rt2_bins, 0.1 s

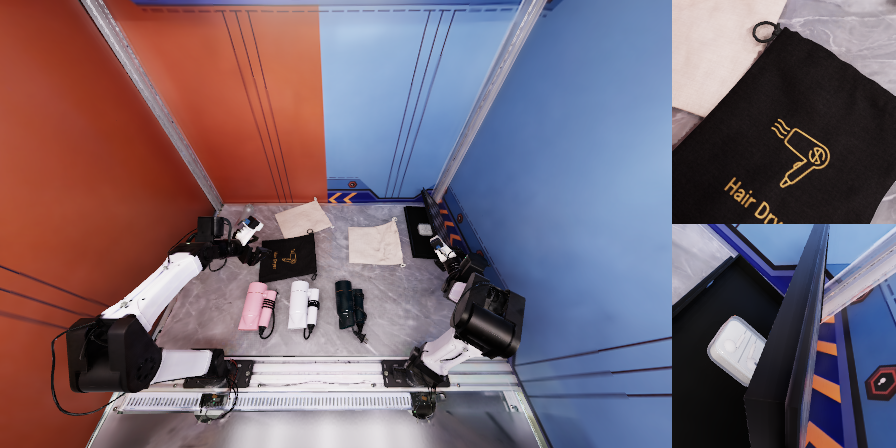R 401 -486 121, 97 -7 -24, 11 -71 69, 5. L 368 214 175, 53 -54 -65, -70 -71 1, 84. Camera -54 -64 793, 65 0 -76, 0 -100 -1

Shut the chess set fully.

0 129 131 123 115 132 131 255 128 128 128 128 128 128 24
